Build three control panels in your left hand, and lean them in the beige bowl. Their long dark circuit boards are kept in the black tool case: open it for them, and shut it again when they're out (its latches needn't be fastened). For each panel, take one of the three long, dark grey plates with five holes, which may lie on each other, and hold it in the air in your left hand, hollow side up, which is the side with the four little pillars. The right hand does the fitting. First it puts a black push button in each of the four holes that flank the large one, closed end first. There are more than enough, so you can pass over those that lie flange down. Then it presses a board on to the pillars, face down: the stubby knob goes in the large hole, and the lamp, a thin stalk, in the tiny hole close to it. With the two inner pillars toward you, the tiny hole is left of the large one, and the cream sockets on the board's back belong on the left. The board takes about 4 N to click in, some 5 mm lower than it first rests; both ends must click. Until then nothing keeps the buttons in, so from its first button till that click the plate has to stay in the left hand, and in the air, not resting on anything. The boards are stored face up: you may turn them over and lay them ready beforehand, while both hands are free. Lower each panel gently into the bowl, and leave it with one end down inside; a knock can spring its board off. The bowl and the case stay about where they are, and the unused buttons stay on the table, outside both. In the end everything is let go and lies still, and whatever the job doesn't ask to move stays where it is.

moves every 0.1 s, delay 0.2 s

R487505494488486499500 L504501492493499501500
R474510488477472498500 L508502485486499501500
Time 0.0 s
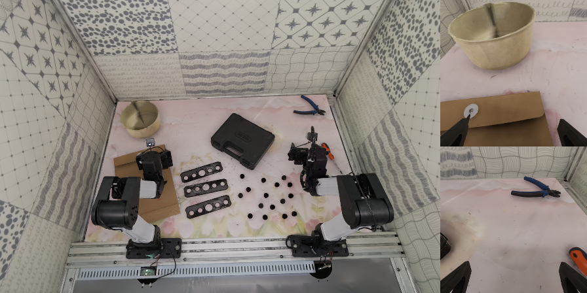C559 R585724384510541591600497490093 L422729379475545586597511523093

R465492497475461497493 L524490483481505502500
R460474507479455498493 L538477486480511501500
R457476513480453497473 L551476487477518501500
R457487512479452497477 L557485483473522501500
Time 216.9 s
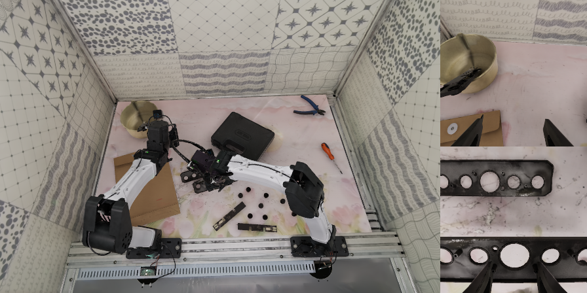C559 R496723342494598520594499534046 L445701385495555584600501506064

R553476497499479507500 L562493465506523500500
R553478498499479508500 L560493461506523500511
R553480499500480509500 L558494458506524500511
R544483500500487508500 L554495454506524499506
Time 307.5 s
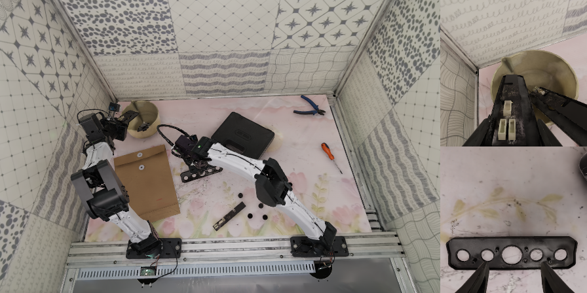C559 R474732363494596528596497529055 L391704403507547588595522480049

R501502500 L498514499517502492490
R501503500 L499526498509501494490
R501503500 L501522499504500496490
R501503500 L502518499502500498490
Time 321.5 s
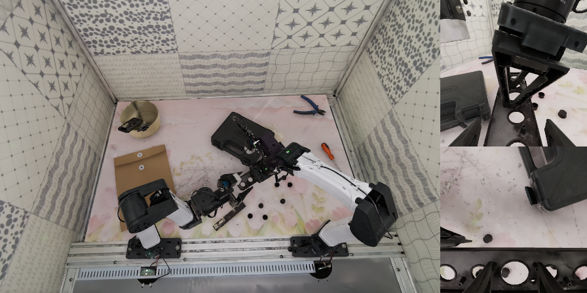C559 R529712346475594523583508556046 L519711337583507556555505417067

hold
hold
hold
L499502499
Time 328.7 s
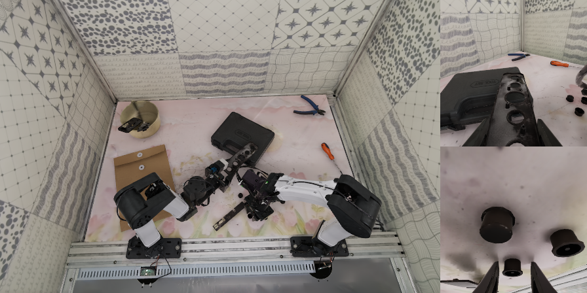C559 R525741312478595480557496418033 L506711354570507571571505430049

R499499501500500501492
R499499501500500500492
R499499501500500500492
R500499501500500500492
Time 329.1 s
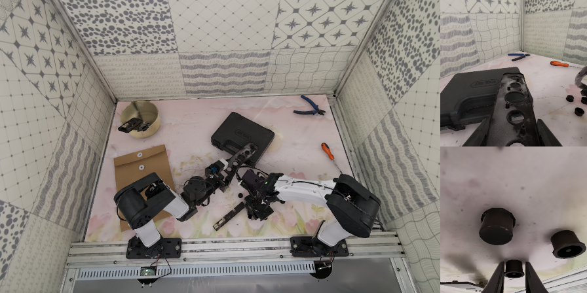C559 R525742312478595480557496418021 L506711354570507571571505430049

R499499501500500500495
R499499501500500500495
R500499501500500500506
hold
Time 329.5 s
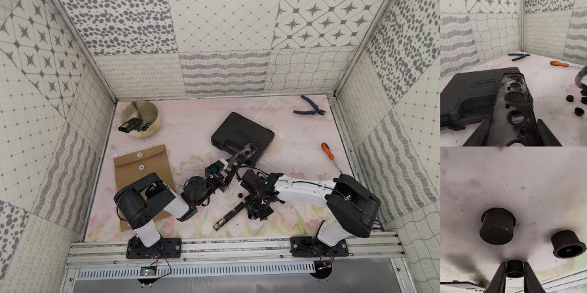C559 R525742312477595480557497418019 L506711354570507571571505430049

R504489498501500502500
R507479495502499503500
R512463497505497505500
R517451499506495506500
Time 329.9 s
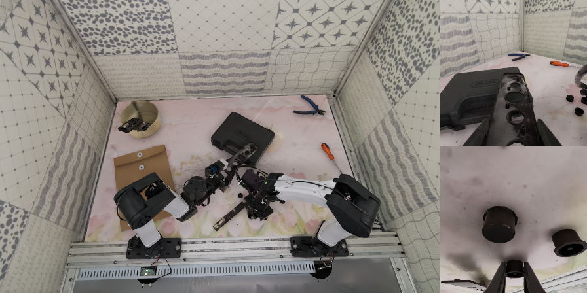C559 R525741312477595481557497418019 L506711354570507571571505430049

R526450515505495501500
R533453529502495495500
R536459540500496490500
R538463541499496487500
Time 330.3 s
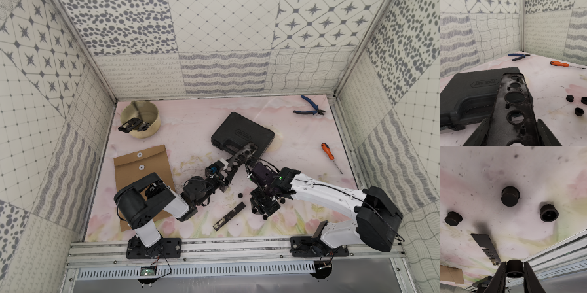C559 R529726315471595486558506419020 L506711354570507571571505430049

R538467542498495487500 L507500492500503500490
R537467543499496487500 L514500484500506500490
R534473543500496490500 L526500468500511500490
R530480541501496493500 L535500455500516500490
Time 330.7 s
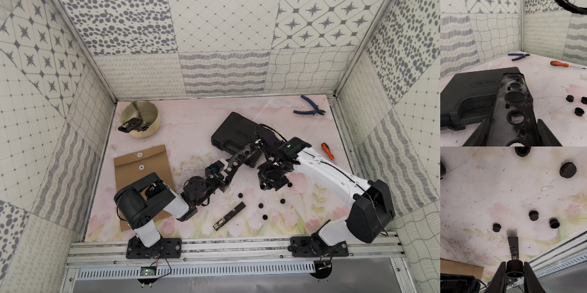C559 R538710336478597490557504418020 L507711353570507571570505429049

R529491538501497495500 L532500456500515500490
R527497538501498497500 L524501465500512500490
R518507528501499498500 L512500481500506500490
R510513519501500499500 L506500490
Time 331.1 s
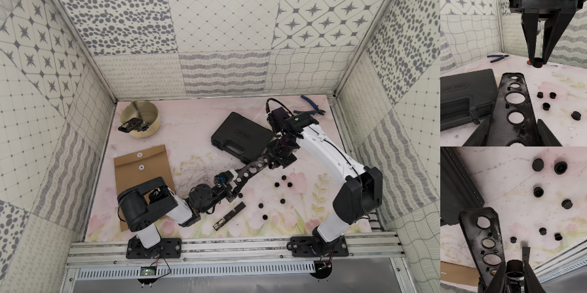C559 R545705350482598492556504417019 L517711341580507559559505419049

R503515505 L502499496
R499515499499499499500 L502499497
R500513496 L501499498
R500508498 L501499497
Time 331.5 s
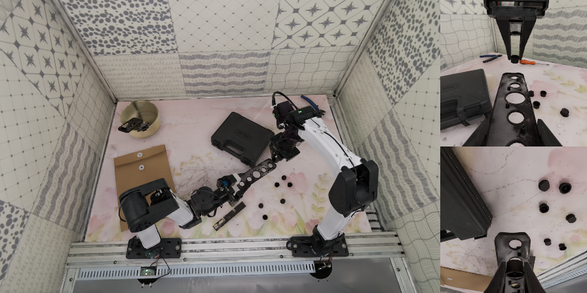C559 R548708356482598493555504417020 L519712338582508556556505417049

R500507498 L501498498
R500506498 L501498499
R500506498
R500507498
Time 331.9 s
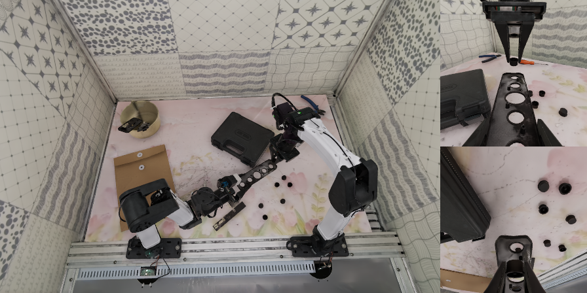C559 R548709356482598492555504417020 L519712337583508556556505417049

R500506498
R500504498
hold
hold
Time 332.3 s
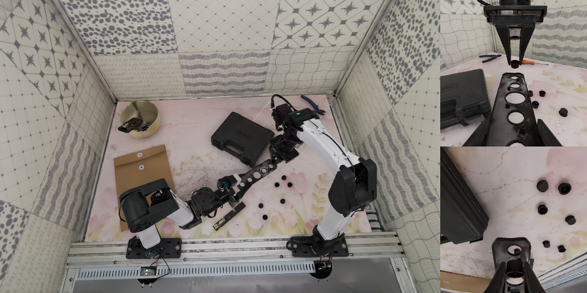C559 R548710356483598491556502417020 L519712337582508556556505417049

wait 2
R498508499497500500500
R496516499493500500500
R495517498492500500500
R495514498493500501500
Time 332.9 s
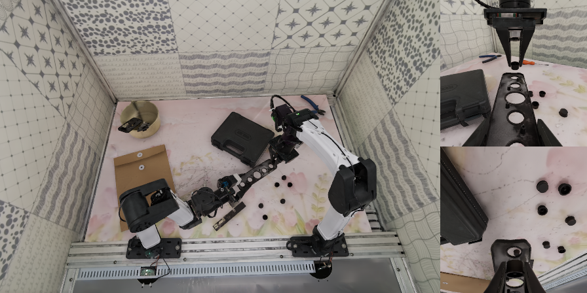C559 R548712356484598489556500417020 L519712337582508556556505417049

R495505498496500502500
R496501498498500503500
R496501498498500502500
R496501498
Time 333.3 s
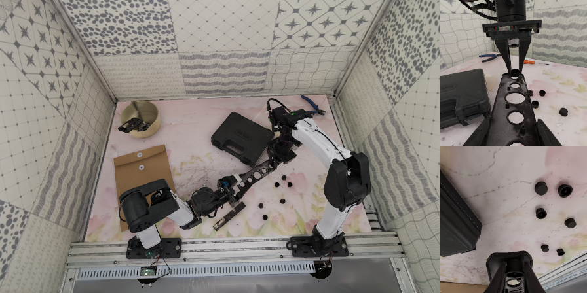C559 R548715356485598485556496417019 L519712337582508556556505417049

R496501498
R496501498498500502500
R495501497497501503500
R494500496497501504500 L500498500
R494499496497501504500 L500498500
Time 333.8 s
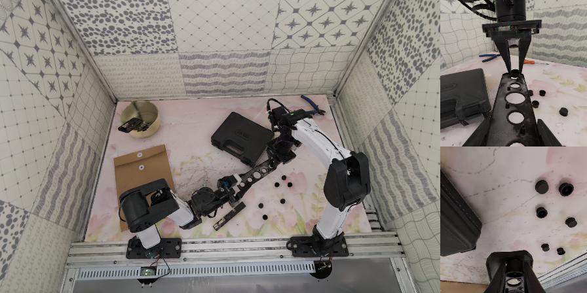C559 R547716355484597484556496417019 L519712337582508556556505417049

R495499496497501503500 L500498500
R497500497
R498500497
R499500498
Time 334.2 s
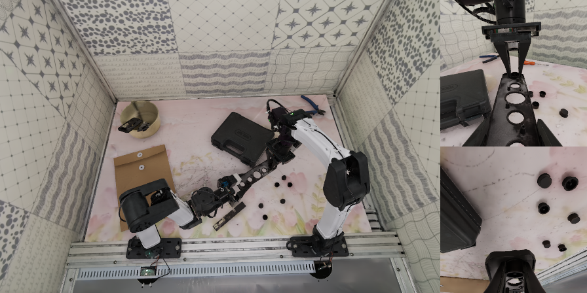C559 R546716355481597482556496417019 L519712337582508556556505417049

R499499498499500501500
R499500498
R499499498
R499499498
R499499498
R499500498
R499500498
R499499498
R499499498
R499500498
R499500498
R499500498
R499500498
R499500498
R499500498
R499500498
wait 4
R501500499
R502500500
R501499500499500500514
R501499501500500500508
R502500501
R504501505502500497500
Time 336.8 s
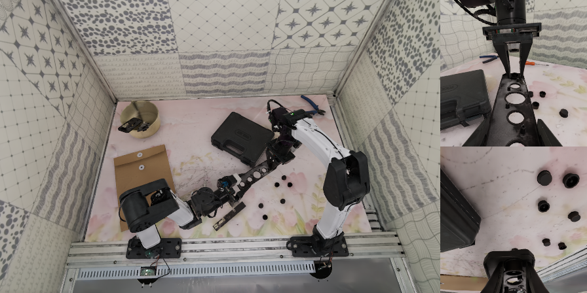C559 R545716354479596480556495417027 L519711338582507556556505417049

R505501505503500496500
R506501505503500496500
R506501505503500496500
R505501505502500497500
R505501505502500497500
R506485503507500499500
R506470500511499501500
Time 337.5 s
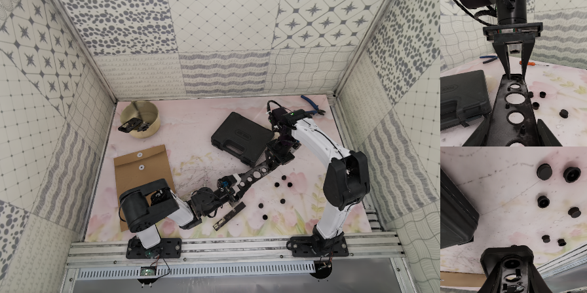C559 R545716353478595479556495417028 L519711338582507556556505417049

R507463501511500502500
R508459502509502502500 L500502499
R501471485504503502500 L500505499
R493484466501504502500 L500505500
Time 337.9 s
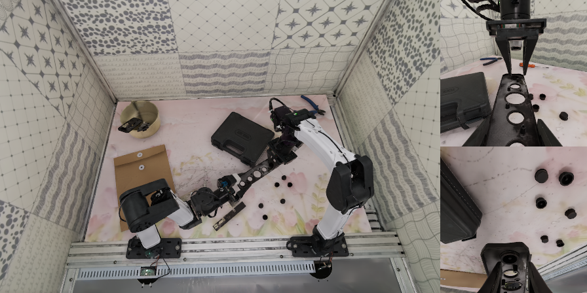C559 R546711353479597485556499417028 L519710338582505557556505418049

R487499446499504503500 L500505500
R481508439499504505500 L500505500
R478519447502505508508 L500505500
R476527456505506510508 L500503500
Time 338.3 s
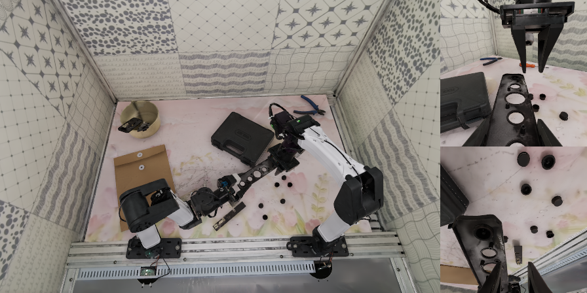C559 R545709341480597484556498417028 L519710338582506556556505417049

R475534463507506512505 L500502500
R474536466508505514500
R477537472507504513500
R480537476506502512500
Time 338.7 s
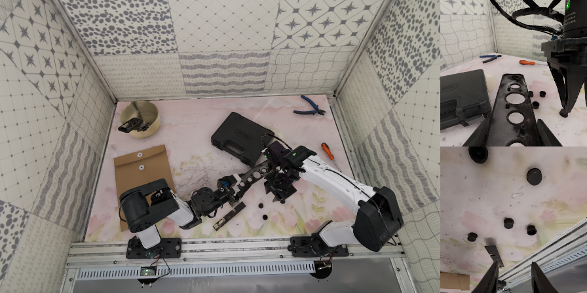C559 R542721321479596483557498418035 L519712337582508556556505417049

R487529487504502508500
R493522493501501505500
R492507502502502505500
R492501504502502505500
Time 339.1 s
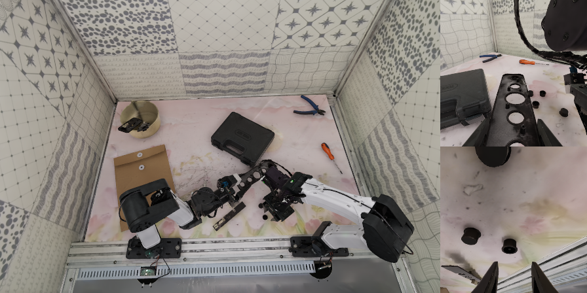C559 R542735310477596483558500419035 L519712337582508556556505417049

R492498503501502505500
R493498502500501504500
R494498501500501504500
R495498500500501504500
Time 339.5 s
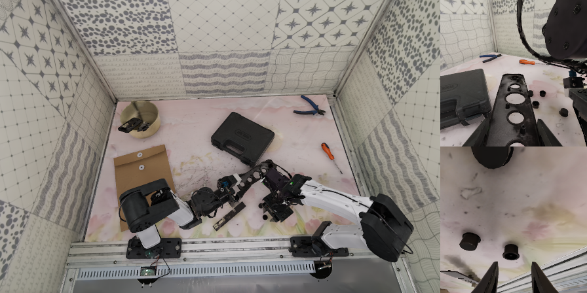C559 R541736310476596485558502419035 L519712337582508556556505417049

R496498500500501503500
R497498500
R497498501
R498498501
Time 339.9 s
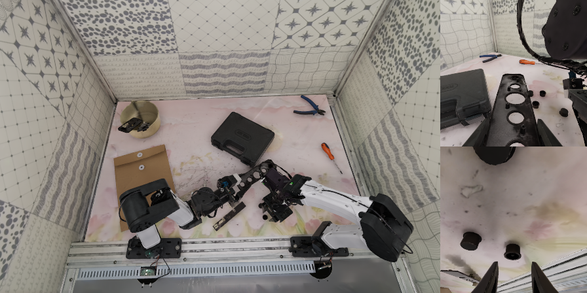C559 R540737310474595485558502418035 L519712337582508556556505417049

R499498501
hold
hold
hold
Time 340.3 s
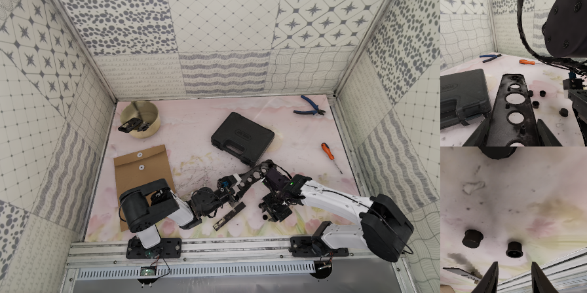C559 R540736311473595485557503418035 L519712337582508556556505417049

hold
R499504501499500499500
R497508502498500498500
R498513502497500496500
R498516501495500495500
R498511501497500497500
R498506502
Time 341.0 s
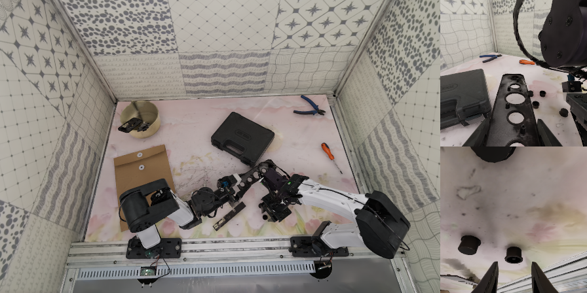C559 R540739310475595482557500418035 L519712337582508556556505417049

R498502502
R498502501
R499502501
R500502500
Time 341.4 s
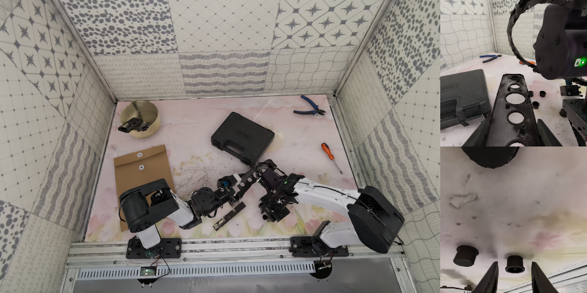C559 R539740311476595481557498418035 L519712337582508556556505417049

R500503500
R500503500
R500503500499500499495
R501502499499500499495
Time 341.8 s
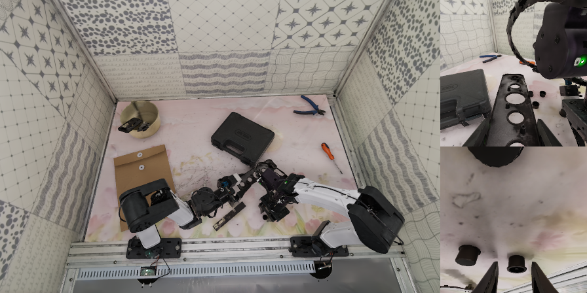C559 R539741311476595482557499418035 L519712337582508556556505417049

R500501500499500499492
R500500500500500499492
R500500500500500499492
R500499500500500500492
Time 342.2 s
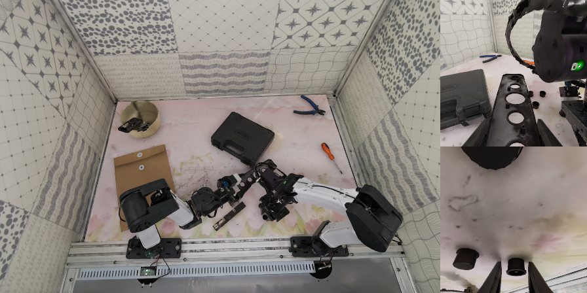C559 R539741311477595481557497418027 L519712337582508556556505417049

R500499501500500500492
R500499500500500500492
R500499500500500500495
R500499500500500500495
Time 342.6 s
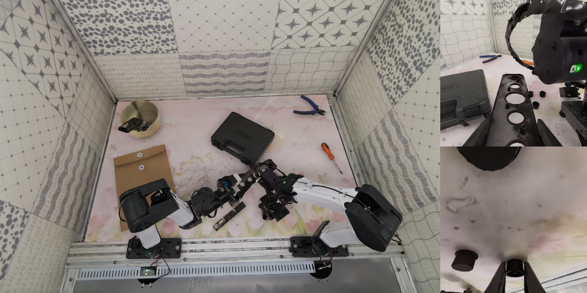C559 R539741311477595481557497418020 L519712338582508556556505417049

R500499500500500500506
hold
R503489497502500502500
R506478494504499504500
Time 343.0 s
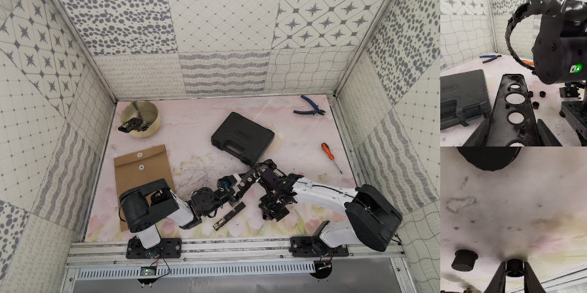C559 R539741311477595481557497418020 L519711337582508556556505417049

R508462497508498507500
R510452500509497507500
R512450517505496500500
R513450533501496493500
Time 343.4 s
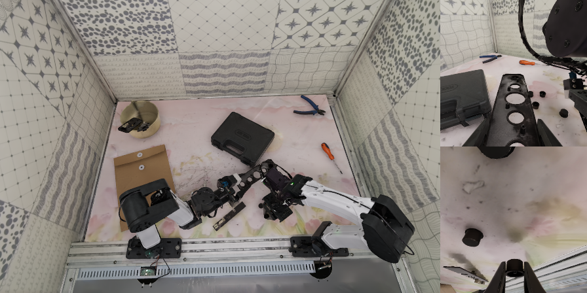C559 R540734310472595486557505418020 L519711337582507556556505417049

R511454547498497488500
R510458550497496486500
R510466550498496488500
R510471551500496491500
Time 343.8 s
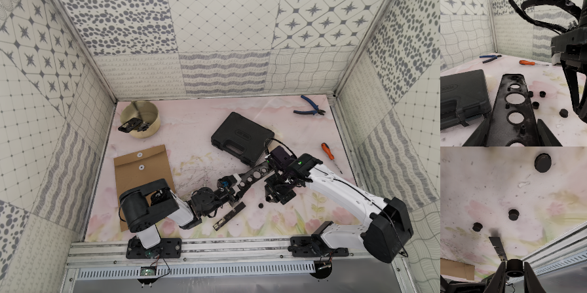C559 R540716324473596490556507418020 L519711337582507556556505417049

R511485549501497494500
R510494549501498496500
R507507536501498498500
R502514526502499499500
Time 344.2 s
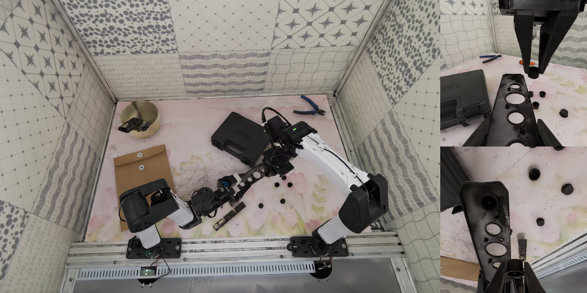C559 R540706343478597491556505417020 L519711337582507556556505417049

R500517510501498498500
R499516503500498498500
R501514500
R501512499
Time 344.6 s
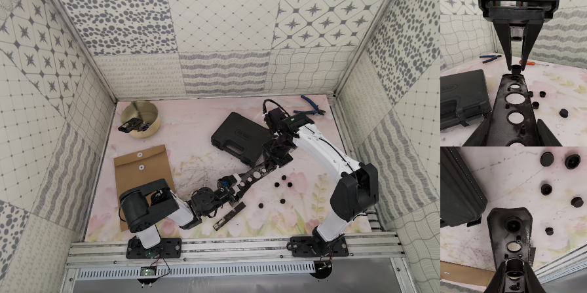C559 R541708351479597491555505417020 L519711337582507556556505417049

R501510500
R501509500
R501509500
R501509500
R501507500
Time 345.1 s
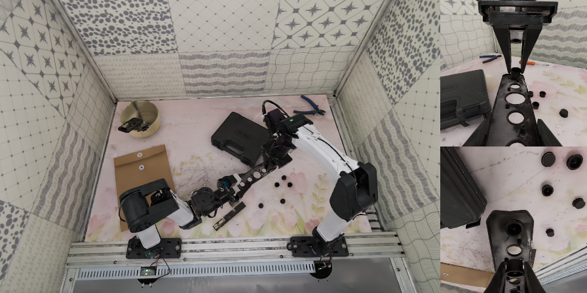C559 R541709350479597491555504417020 L519711337582507556556505417049

R501504501
hold
hold
hold
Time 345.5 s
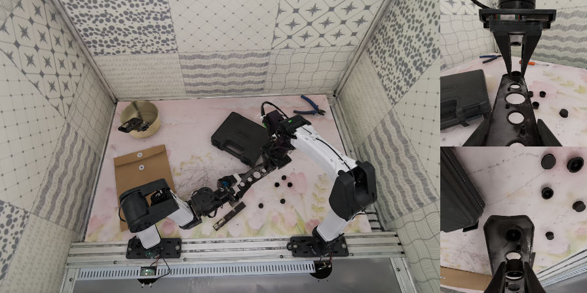C559 R541711351481598491556503417020 L519711337582507556556505417049

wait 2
R498504499498500501500
R496507498496500502500
R495509498496500502500
R495507498496501502500
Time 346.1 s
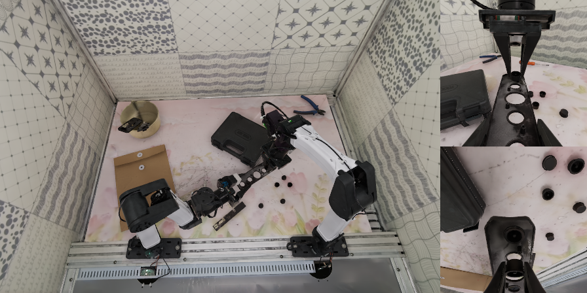C559 R541712351481598490557503418020 L519711337582507556556505417049

R495503499497501502500
R496501499498501502500
R496501499498501502500
R496500499498501503500
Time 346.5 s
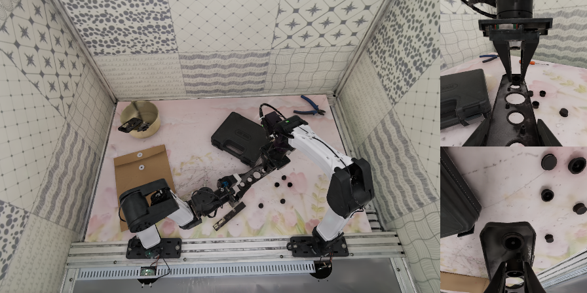C559 R541714350482598488557500418020 L519712337582508556556505417049

R496500499498501503500
R495500499498501503500
R494500498497501504500
R493499497497501505500
R492499496497501505500 L500498500
R493498496497501505500 L500498500
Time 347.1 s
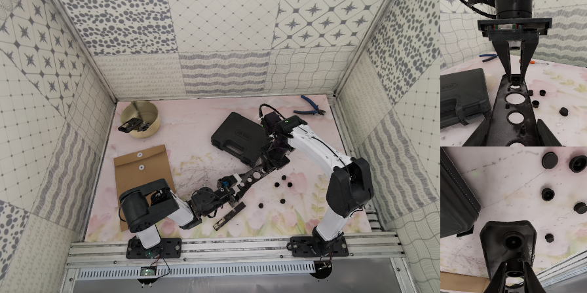C559 R540715350481597487557500418020 L519712337582509556556505417049

R495499496497501503500
R497499497498501502500
R499500498
R499500499
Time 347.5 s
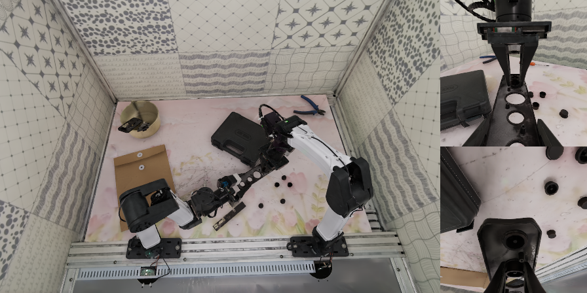C559 R539715350478596485557500418020 L519711338582507556556505417049

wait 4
R500500499
R500500500
R500500499499500500514
R500500499499500500508
hold
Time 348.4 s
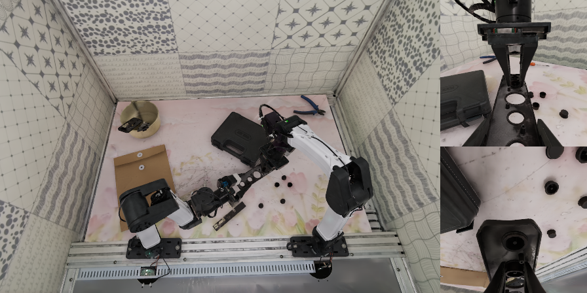C559 R538715350477596484556500417022 L519711338582507557556505418049

hold
R502499501
R502499501
hold
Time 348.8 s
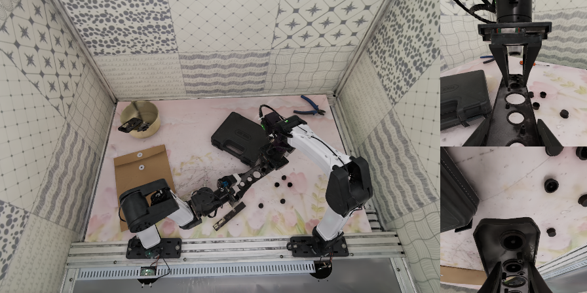C559 R538715349477596483556499417028 L519711338582507557556505418049

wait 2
R502484498505499501500
R503469496510499504500
R509463497510499502500 L497501505500499500490
R514461500509499500500 L494502509500497500490
R526474503508500492500 L488502517500494501490
R538488505508501484500 L483504524499492501490
R539511505513502481508 L483505524499492502490
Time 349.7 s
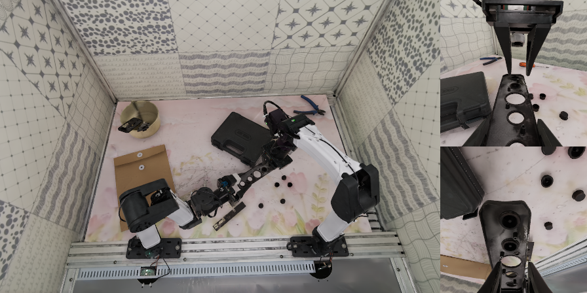C559 R540707349475596489557505418028 L519710338582506557557505418049

R535526508518503481508 L485505519499493502490
R524543506520503484500 L492505510499496502490
R513551512522503488500 L495505505
R505550511519501492500 L497505503
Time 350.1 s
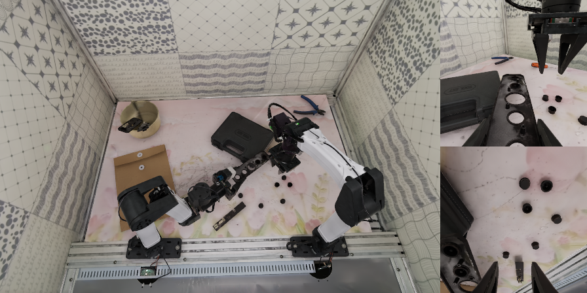C559 R551713347493600494556499417035 L514710345577505563563505422049

R502546510516501495500 L497505503
R502531508512501497500 L497504503
R502522504507500498500 L497505503
R500510506506501499500 L497505503
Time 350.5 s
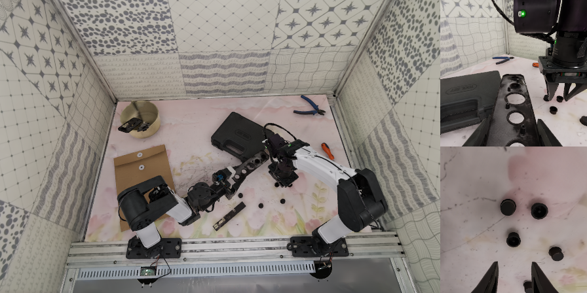C559 R555733343504600502557499418035 L514710345577505563563505423049

R500505506505501500500 L497505502
R500502506504501499500 L498504501
R501501505504500499500 L499504500
R501501504503500499500 L499503500
